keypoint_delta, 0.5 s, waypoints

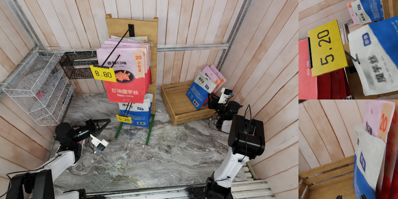R 377 667 616, -23 3 97, 91 35 21, 19. L -211 604 389, 86 -3 50, -16 93 33, 2. Camera 858, -1 75 66, 100 1 0

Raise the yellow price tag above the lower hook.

R505509509497504500505509500 L500500500501496499500504502
